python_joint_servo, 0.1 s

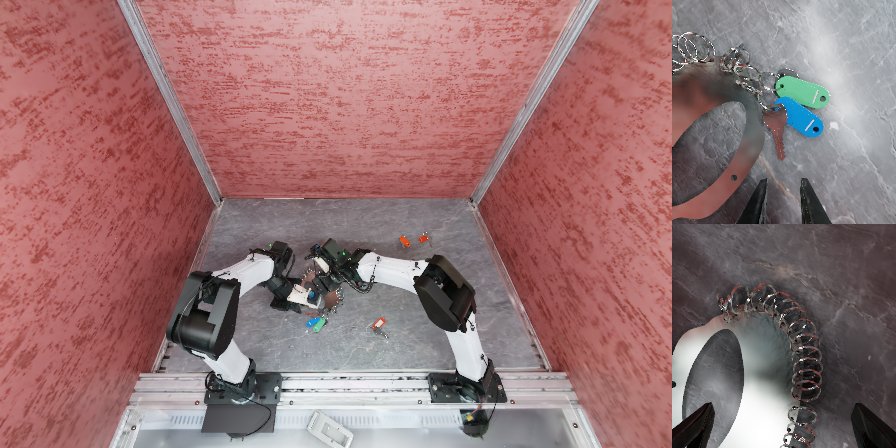R joints 51 122 87 -27 1 6, 325 82 45, 32 33 -89, 70 -71 -2, 91. L joints -15 94 52 -51 27 95, 220 168 51, -16 -41 -90, -94 34 1, 21. Camera -121 66 883, 63 -1 -77, -1 -100 1
right.servo_j([0.883, 2.129, 1.515, -0.474, 0.019, 0.109])
right.gripper.move(0.091)
left.servo_j([-0.256, 1.640, 0.903, -0.881, 0.467, 1.660])
left.gripper.move(0.021)

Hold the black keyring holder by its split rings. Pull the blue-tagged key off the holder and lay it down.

right.servo_j([0.897, 2.129, 1.519, -0.463, 0.049, 0.120])
right.gripper.move(0.092)
left.gripper.move(0.020)
